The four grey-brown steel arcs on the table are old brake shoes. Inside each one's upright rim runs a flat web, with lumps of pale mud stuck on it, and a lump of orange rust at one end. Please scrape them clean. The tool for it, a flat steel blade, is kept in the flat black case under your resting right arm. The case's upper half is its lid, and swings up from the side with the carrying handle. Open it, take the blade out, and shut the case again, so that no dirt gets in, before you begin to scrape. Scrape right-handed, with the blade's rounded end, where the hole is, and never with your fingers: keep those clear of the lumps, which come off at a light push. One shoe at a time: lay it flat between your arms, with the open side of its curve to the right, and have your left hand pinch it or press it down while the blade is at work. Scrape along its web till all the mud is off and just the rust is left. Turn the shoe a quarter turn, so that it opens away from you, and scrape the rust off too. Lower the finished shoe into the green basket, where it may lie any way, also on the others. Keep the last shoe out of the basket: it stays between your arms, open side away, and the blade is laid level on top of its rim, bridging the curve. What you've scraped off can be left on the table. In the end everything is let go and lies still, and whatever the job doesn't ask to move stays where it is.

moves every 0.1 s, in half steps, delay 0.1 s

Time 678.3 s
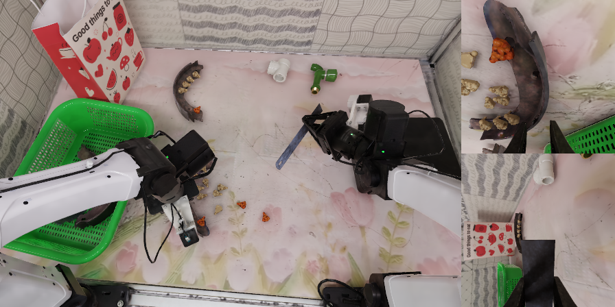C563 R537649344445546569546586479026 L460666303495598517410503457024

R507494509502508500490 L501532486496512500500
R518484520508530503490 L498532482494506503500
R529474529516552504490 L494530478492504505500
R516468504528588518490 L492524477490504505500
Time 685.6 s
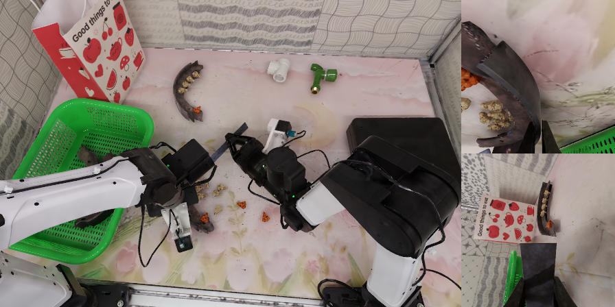C563 R492657337439521576533594501026 L460671303495598520405501468007

L496520480490500501494
L496520480490500501494
R505524486481464486490 L490510479486498503494
R509546469459426474490 L484498475485498507494
R526530481455416470490 L486476479486484505494
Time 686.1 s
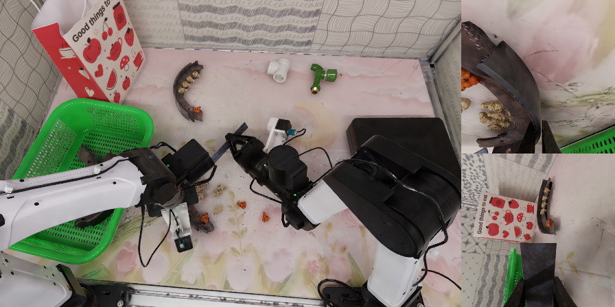C563 R493657338435524572535594501026 L460671303495598519405501468007

R529512489458418476490 L488454481488470503494
R515502485466424483490 L496452458492436499494
R508502479471430489490 L504454439498408498494
R491506465478436496490 L523460428504392498494
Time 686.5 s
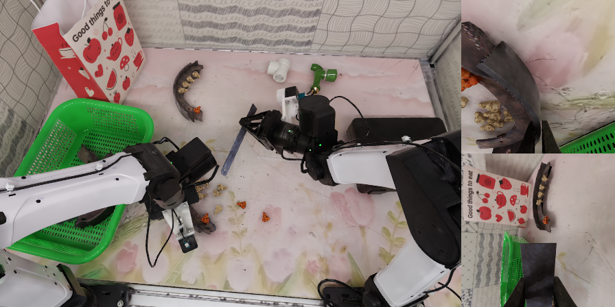C563 R501652345420537547544590504026 L460669299491599512411497454007

R478508458484440501490 L536462428508384495494
R469524445484442505490 L548464437510382495494
R466532441483444508490 L557464446512382497494
R466530437483444508490 L566464458512384497494
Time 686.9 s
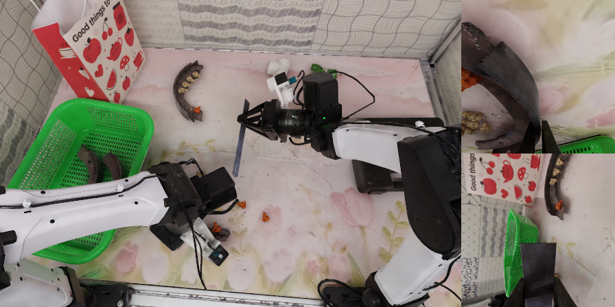C563 R498649344410536524541590515026 L465669285484599504442494419007

R468522439483446510490 L571464463514386497494
R468518441485446511490 L574464477512390497494
R470518439483448512490 L573466483512394499494
R468522441485452509490 L562474494510412499494
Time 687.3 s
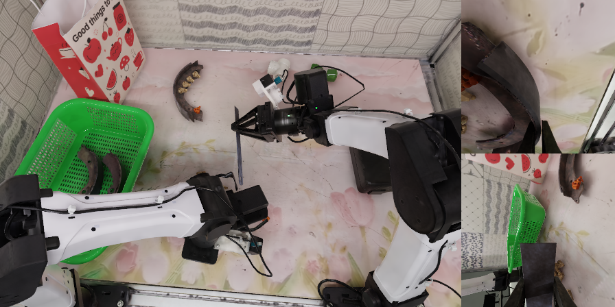C563 R494650340406533504533591524026 L478669278484599497489496401007

R471520442485456509490 L552482499510428497494
R479526444487468507490 L526492500508458497494
R489532447486480505490 L510504499504480498494
R500542438480488502490 L501506494500492498494
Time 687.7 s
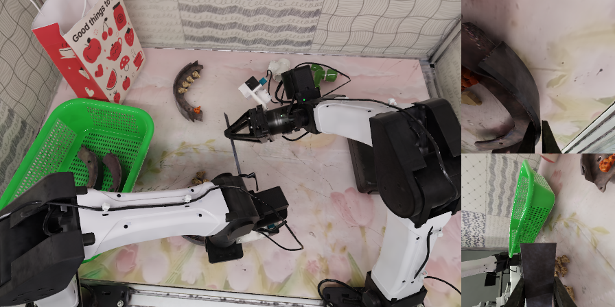C563 R491651336405530488525591531026 L485670279485599498519501402007

R508550431476492500490 L495512490498496500494
R505536443478492500490 L495510488
R498516460484492503490 L495510488
R494498476488492505490 L495508488
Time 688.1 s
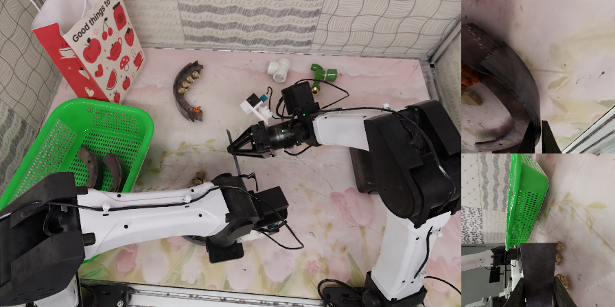C563 R492658329406531486527593527026 L485671279485599498519501402007

R494498476488494505490 L495508488
R494500474486494503490 L495508488
R494500474486494503490 L495508488
R496500478486494503490 L495508488
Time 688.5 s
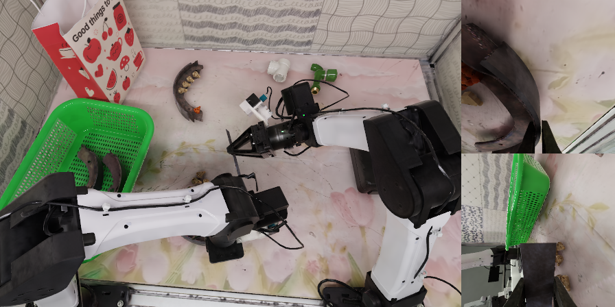C563 R492657329406530485525593528026 L485671279485599498519501402007

R499502484488496501490 L495508488
R501504490490498499490 L495508488
R501506494492500499490 L495508488
R500504498 L495508488
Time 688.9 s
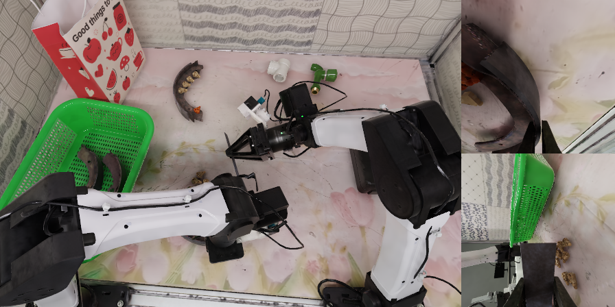C563 R491657327406528482523594525026 L485671279485599498519501402007

R500504500 L495508488
R500504500 L495508488
R500504500 L495508488
R500504500 L495508488
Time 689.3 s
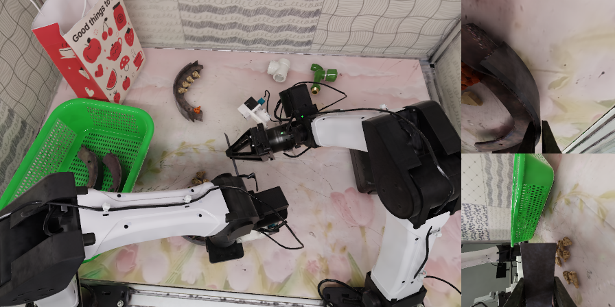C563 R491657326406528481524594523026 L485671279485599498519501402007

R500504500 L495508488
R500504500 L495508488
R500504500 L495508488
R500504500 L495508488
R500504500 L495508488
L495508488
L495508488
L495508488
L495508488
L495508488
L495508488
L495508488
R502518502504502500490 L495508488
R502534504508502501490 L495508488
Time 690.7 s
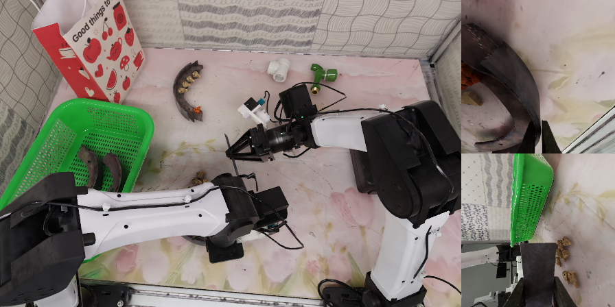C563 R491657326406528481524594523026 L485671279485599498520501402007

R506546499504502500490 L495508488
R506546499 L495508488
R504524504502504500490 L495508488
R503508510504504500490 L495508488
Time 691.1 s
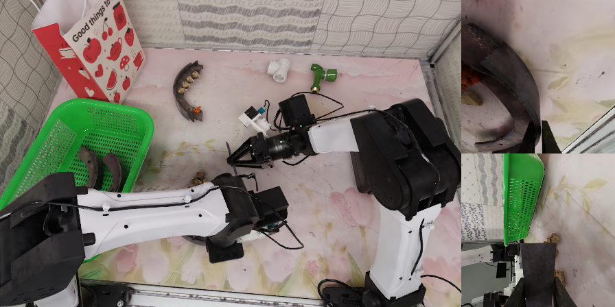C563 R492664325406528481524595522026 L485671279485599498519501402007

R497498510506506501490 L495508488
R493500509508508501490 L495508488
R484502501506510499490 L495508488
R476500498508512499490 L495508488
